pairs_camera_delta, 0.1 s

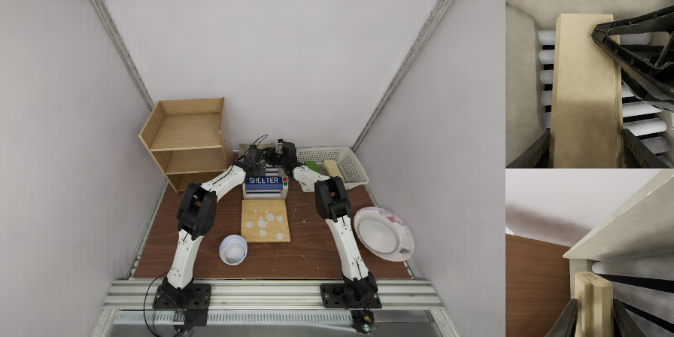R 48 -85 951, -74 -31 59, 40 51 76, 30. L 16 -2 902, 17 -5 98, 98 1 -17, 70. Camera 795, -1 -64 -77

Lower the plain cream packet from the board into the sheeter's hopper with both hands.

R: position x=+0 y=-4 z=+0 rotation rx=+1.1 ry=+0.3 rz=+0.8 grip=-2 | L: position x=+1 y=+1 z=+3 rotation rx=+0.1 ry=+0.3 rz=-0.2 grip=-7
